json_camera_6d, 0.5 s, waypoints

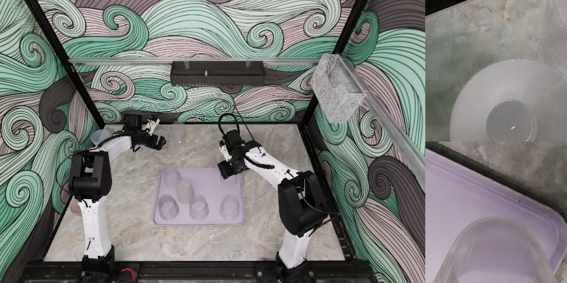R 74 124 913, -15 38 91, 90 -33 29, 71. L -281 -12 1065, 28 1 96, 91 31 -27, 96. Camera 877, -1 -65 -76
{"right": {"position": [0.074, 0.124, 0.913], "rotation": [-0.407, -0.866, 0.292, 0.900, -0.326, 0.288], "gripper": 0.071}, "left": {"position": [-0.281, -0.012, 1.065], "rotation": [0.302, -0.950, -0.083, 0.911, 0.313, -0.270], "gripper": 0.096}}

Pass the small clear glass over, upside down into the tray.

{"right": {"position": [0.073, 0.138, 0.932], "rotation": [-0.402, -0.873, 0.276, 0.900, -0.323, 0.292], "gripper": 0.055}, "left": {"position": [-0.265, -0.023, 1.084], "rotation": [0.298, -0.950, -0.096, 0.909, 0.313, -0.276], "gripper": 0.097}}
